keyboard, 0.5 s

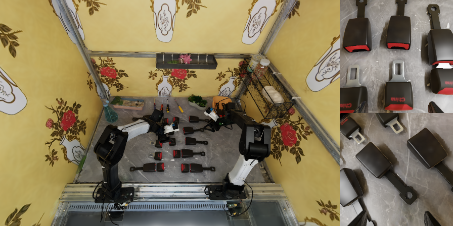R 269 800 538, -60 76 26, 59 19 79, 63. L 19 812 457, 67 74 3, 4 0 -100, 67. Camera 899, 1 78 63, 100 -1 0

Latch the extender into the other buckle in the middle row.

R> a34 f15 s37 i4 q14 j2
